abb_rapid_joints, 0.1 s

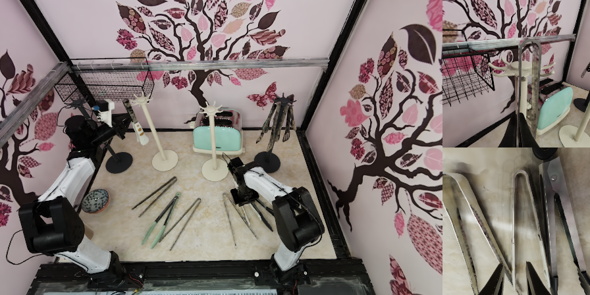R joints 24 97 65 -59 0 9, 260 -183 57, -1 -1 -100, 26 -96 0, 25. L joints 9 96 77 19 48 0, 493 256 363, 78 -63 1, -63 -78 -2, 3. Camera -108 -95 883, 64 0 -77, -2 -100 -2
T_ROB_R: MoveAbsJ [24.1,97.0,64.6,-58.7,-0.3,9.4], vmax, fine, tool0;
T_ROB_R: g_MoveTo 25.2;
T_ROB_L: MoveAbsJ [9.4,95.6,76.9,19.3,48.4,0.0], vmax, fine, tool0;
T_ROB_L: g_MoveTo 3.2;

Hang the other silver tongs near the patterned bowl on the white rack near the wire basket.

T_ROB_R: g_MoveTo 26.0;
T_ROB_L: MoveAbsJ [9.3,95.7,77.2,18.9,48.2,-0.1], vmax, fine, tool0;
T_ROB_L: g_MoveTo 0.0;
